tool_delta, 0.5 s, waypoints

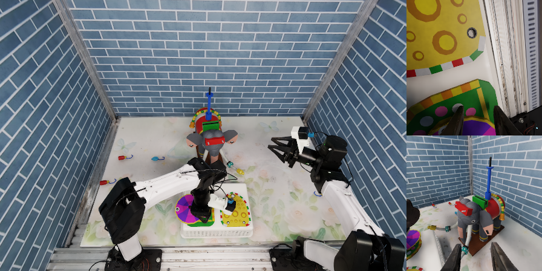R 266 581 448, -86 5 50, 50 0 87, 34. L 20 774 251, 14 94 -32, -23 -29 -93, 36. Camera 882, 1 77 64, 100 -1 0

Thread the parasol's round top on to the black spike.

R500500500500500500501 L496510474500497497501
